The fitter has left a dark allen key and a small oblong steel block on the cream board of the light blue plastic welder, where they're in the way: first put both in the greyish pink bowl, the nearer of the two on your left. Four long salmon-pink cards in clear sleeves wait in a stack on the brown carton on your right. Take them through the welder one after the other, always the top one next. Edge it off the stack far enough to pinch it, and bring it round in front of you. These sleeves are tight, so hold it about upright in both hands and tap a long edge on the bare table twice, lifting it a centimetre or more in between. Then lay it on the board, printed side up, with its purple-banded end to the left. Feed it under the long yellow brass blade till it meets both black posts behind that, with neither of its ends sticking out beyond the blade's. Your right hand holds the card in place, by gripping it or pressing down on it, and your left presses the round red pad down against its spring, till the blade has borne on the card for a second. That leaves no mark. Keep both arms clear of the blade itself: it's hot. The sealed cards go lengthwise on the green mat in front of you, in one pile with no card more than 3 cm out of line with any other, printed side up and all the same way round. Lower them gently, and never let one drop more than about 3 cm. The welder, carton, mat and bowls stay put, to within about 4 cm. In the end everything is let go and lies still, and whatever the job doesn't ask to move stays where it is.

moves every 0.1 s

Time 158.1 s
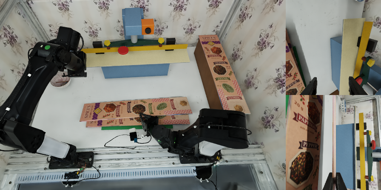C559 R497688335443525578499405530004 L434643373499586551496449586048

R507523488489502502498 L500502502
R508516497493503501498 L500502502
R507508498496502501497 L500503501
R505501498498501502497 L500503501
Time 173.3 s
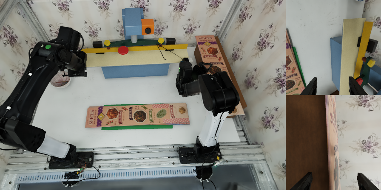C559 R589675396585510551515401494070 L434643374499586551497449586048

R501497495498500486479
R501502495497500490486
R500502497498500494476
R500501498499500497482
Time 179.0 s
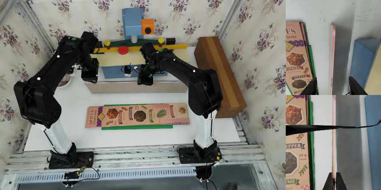C559 R494680376455589508504493600004 L441665376500599517496483599048

R496491496499494506497 L503501493497500500500
R496491496499494506497 L503501494497499500500
R496492496499494506497 L503502494497500500500
R497492496499495505497 L503502495497500500500
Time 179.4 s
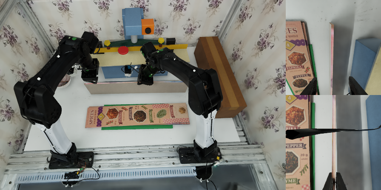C559 R494679376453588506501494600004 L441664375500599516497484599048

R496493497500496504497 L502502497
R497494498500498503497 L500502498
R498496499 L500501499
R499497500
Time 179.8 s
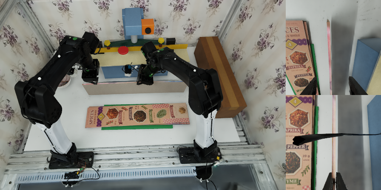C559 R493679375451587504499495600004 L441665374500599514496486599048

R500497500
R500497501
R500497501
R500498501
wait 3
L501504503
L502508505501500499500
L502517505500500499492
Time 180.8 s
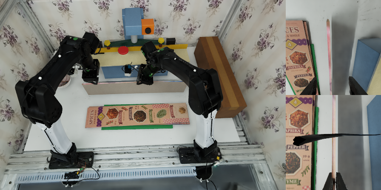C559 R493678375450587504499494600004 L442666375500599514496486599047

L502525505500500499492
L501532503498500499491
L500534503498500499495
L499528502498500500493
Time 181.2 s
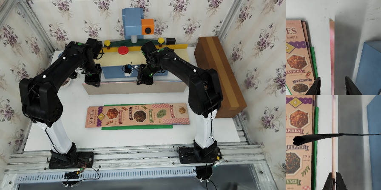C559 R493678375450587504499495600004 L442674374500599510496490599036

L498521500498500500495
L498512501499500500466
L498507501500500500468
L498505501500500500488
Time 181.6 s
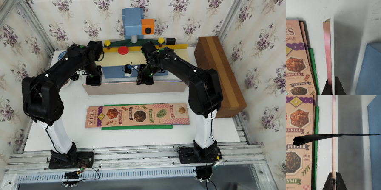C559 R493678375451587504498494600004 L442677375500600510496490599004

L497505498
L497505498
L497505498
R498505503501501502497 L497511501500499500497
